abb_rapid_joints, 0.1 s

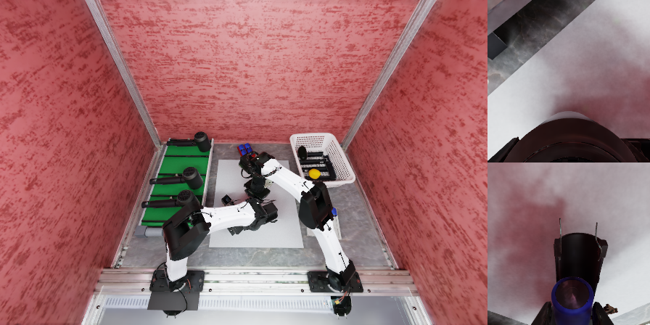R joints 41 132 121 -82 -9 86, 312 3 86, -14 8 -99, -70 -71 4, 28. L joints -60 107 73 -65 -35 -109, 230 93 76, 44 40 -81, 71 -71 3, 74. Camera -119 57 893, 63 0 -78, 0 -100 1
T_ROB_R: MoveAbsJ [41.0,132.1,121.3,-82.1,-9.3,85.6], vmax, fine, tool0;
T_ROB_R: g_MoveTo 28.1;
T_ROB_L: MoveAbsJ [-60.2,107.0,72.8,-65.0,-35.0,-109.3], vmax, fine, tool0;
T_ROB_L: g_MoveTo 73.8;

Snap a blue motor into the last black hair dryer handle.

T_ROB_R: MoveAbsJ [41.4,131.8,122.0,-80.9,-10.2,86.6], vmax, fine, tool0;
T_ROB_R: g_MoveTo 0.4;
T_ROB_L: MoveAbsJ [-60.2,109.3,72.8,-66.7,-37.8,-109.5], vmax, fine, tool0;
T_ROB_L: g_MoveTo 32.9;
